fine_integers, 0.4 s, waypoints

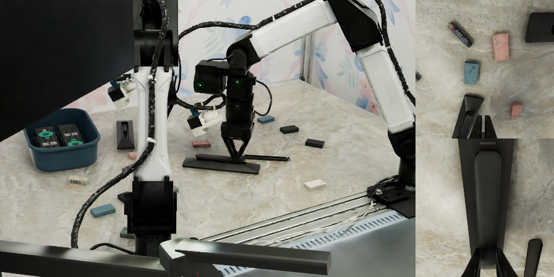R 263 -20 38, 1 1 -100, 77 -64 0, 16. L 372 120 109, 7 -4 -100, 93 -36 8, 0. Camera -829 658 639, 80 -44 -40, -48 -88 1
26345,-1989,3824,-28386,-13411,-236,1633,37210,12019,10873,25319,17309,594,0

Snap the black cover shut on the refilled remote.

26093,-2204,3565,-28358,-13395,-86,1006,37218,12041,10971,25295,17270,629,0
